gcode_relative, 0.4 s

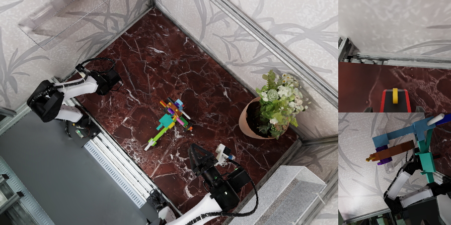R 269 -182 356, 19 97 -14, -27 -9 -96, 46. L 176 454 81, -7 86 -50, 100 8 -1, 39. Camera 179 -152 1166, 15 15 -98, 71 -70 0

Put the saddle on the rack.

T1 G91 G1 X0.0 Y0.0 Z0.0 A0.0 B0.0 C0.0 S45.7
T2 G91 G1 X0.1 Y0.1 Z-0.1 A0.1 B-0.2 C-0.1 S0.0
